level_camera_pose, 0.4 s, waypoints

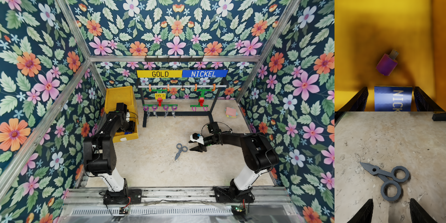R 160 832 392, -84 54 -1, 0 2 100, 52. L -260 787 486, -1 96 27, 100 0 4, 62. Camera 886, 0 77 63, 100 0 0
R540708348416554499500502600052 L435697371499596527600500504062

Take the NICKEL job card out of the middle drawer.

R540708348416554499500502600053 L435698370499597526600500504063
